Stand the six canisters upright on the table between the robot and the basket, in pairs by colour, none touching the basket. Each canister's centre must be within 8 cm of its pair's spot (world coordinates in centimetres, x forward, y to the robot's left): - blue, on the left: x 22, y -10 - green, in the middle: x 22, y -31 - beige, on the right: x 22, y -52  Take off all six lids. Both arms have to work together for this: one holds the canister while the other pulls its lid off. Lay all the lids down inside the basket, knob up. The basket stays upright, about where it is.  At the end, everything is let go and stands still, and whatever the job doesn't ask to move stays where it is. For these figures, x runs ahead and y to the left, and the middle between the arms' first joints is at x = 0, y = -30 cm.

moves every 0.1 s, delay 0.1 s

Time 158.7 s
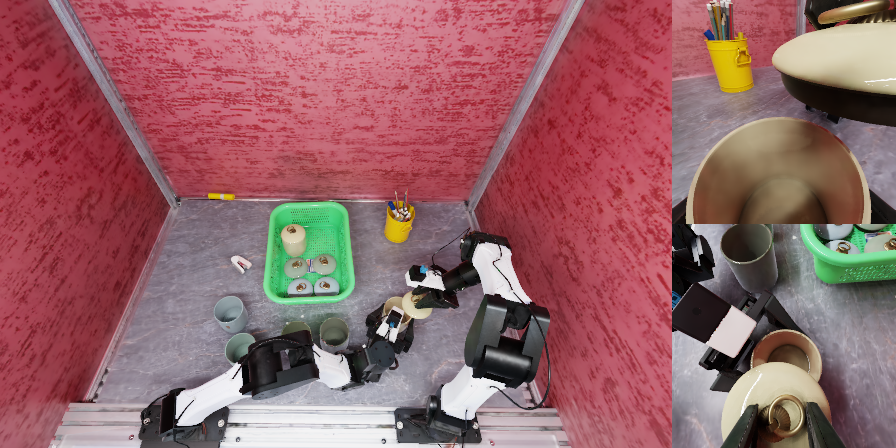C551 R556692341437577494498506600030 L549715343549512586587501450082

R504485511506506501490
R502486510506505502490
R501487510507504502490
R500487510507504501490
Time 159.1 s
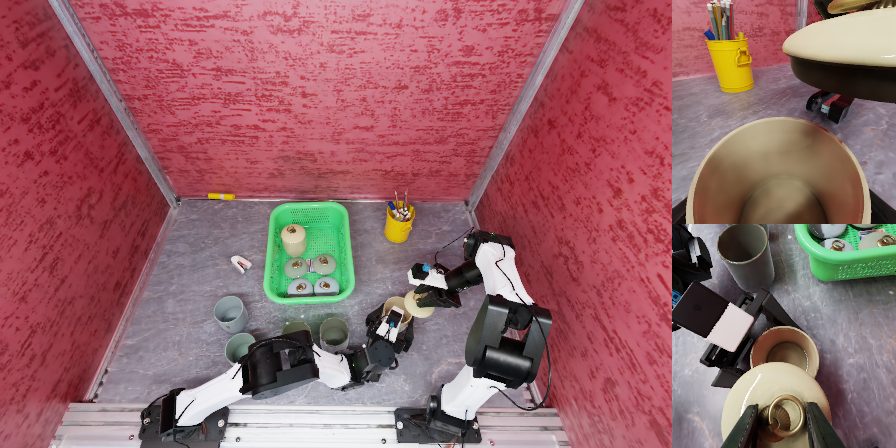C551 R558691341437577495501507600030 L549715343549512586587501450082

R500487510507503501490
R500487510507503501490
R500489510506503502490
R499492508505502502490
R499497506503502502490
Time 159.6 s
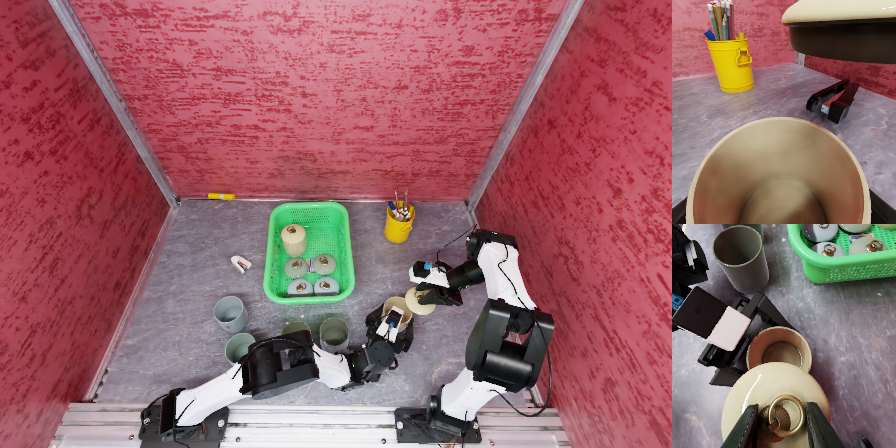C551 R558688342437578499503503600030 L549715343549511586587501450082

R499499505
R499500504
R500500502
hold
